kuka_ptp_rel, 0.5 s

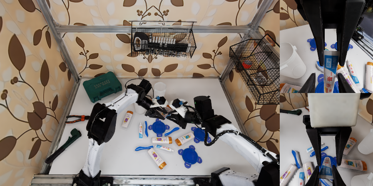R joints 21 71 48 -15 -36 -25, 289 -85 191, 37 79 -50, 90 -43 -1, 23. L joints -32 123 103 -55 64 75, 308 -59 165, -38 -82 -42, -91 42 0, 38. Camera -119 61 887, 63 1 -78, 0 -100 -1

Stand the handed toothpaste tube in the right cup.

R: PTP_REL {A1 -1.62, A2 -1.87, A3 2.10, A4 -6.10, A5 -1.71, A6 -1.56}
R: GRIP(18.0)
L: PTP_REL {A1 2.32, A2 1.18, A3 4.26, A4 -12.30, A5 -1.28, A6 8.82}
L: GRIP(38.4)
